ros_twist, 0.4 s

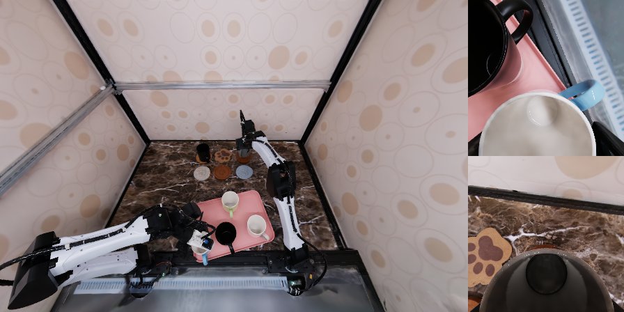R 594 -136 122, 59 8 -80, 14 -99 1, 80. L 58 76 88, -21 -44 -87, -92 39 2, 95. Camera -61 -58 798, 64 -1 -77, -1 -100 0

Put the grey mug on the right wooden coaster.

right_twist: {linear: {x: 0.000, y: 0.000, z: 0.002}, angular: {x: -0.01, y: -0.01, z: 0.00}}
right_gripper: {position: 0.068}
left_twist: {linear: {x: -0.003, y: -0.002, z: -0.002}, angular: {x: 0.00, y: -0.01, z: -0.01}}
left_gripper: {position: 0.067}
